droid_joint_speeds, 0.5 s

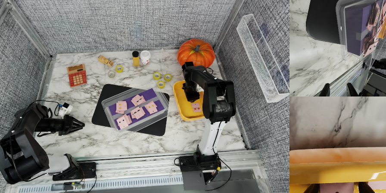R joints 2 116 80 -55 12 85, 361 -328 19, -2 -22 -98, -99 -11 5, 51. L joints 26 83 46 -73 47 25, 194 266 101, 12 -76 -64, 12 -63 77, 24. Camera -87 -25 889, 47 -3 -88, -6 -100 0

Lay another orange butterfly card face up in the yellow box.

[0.00, -0.04, 0.05, -0.07, 0.00, -0.02, 0.45, 0.00, 0.00, 0.00, 0.00, 0.00, 0.00, 0.73]
